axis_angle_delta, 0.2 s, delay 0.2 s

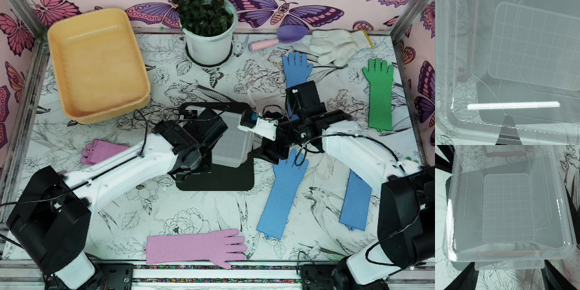R 332 -96 85, 15 63 -77, 98 -20 2, 69. L 279 63 68, 21 -3 -98, -1 -100 3, 0. Camera 5 5 864, 38 0 -93, 0 -100 1

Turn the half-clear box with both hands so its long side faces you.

right position: -0.1 0.1 -0.2; rotation: -0.03 0.08 1.00 12.2; gripper: 5.6
left position: -0.3 -0.7 1.3; rotation: 0.56 -0.77 0.29 2.9
